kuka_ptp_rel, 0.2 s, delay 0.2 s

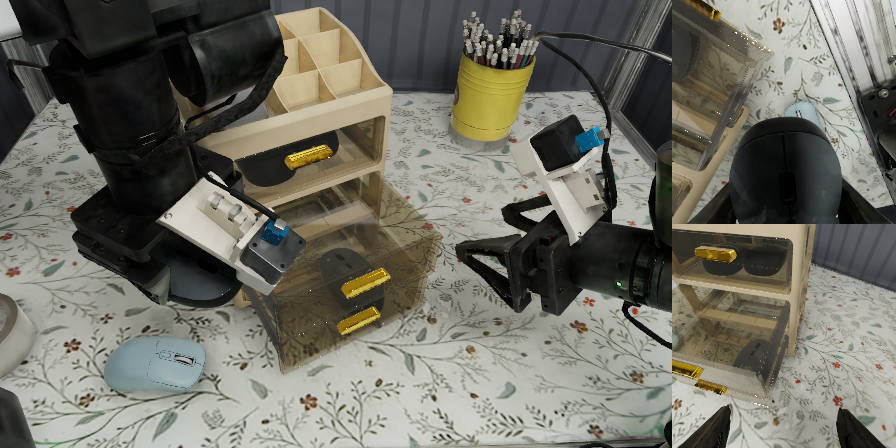R joints 44 24 20 -20 4 1, 182 -138 169, 69 60 -41, 66 -76 0, 72. L joints -53 75 75 -88 -3 68, 134 145 190, 6 0 -100, -86 51 -5, 62. Camera -133 30 497, 71 -3 -70, -4 -100 1

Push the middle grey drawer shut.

R: PTP_REL {A1 11.73, A2 8.50, A3 0.02, A4 6.38, A5 13.65, A6 7.93}
R: GRIP(72.3)
L: PTP_REL {A1 0.18, A2 -0.42, A3 -0.10, A4 0.04, A5 0.13, A6 0.49}
L: GRIP(51.1)
